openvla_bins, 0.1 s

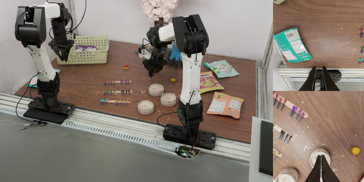R 71 -77 1455, -17 62 77, 81 -35 47, 4. L -345 -154 1463, 2 81 59, 95 17 -26, 15. Camera 828, 0 -83 -56

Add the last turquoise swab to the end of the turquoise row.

112 132 121 119 139 133 7 128 128 128 128 128 128 45
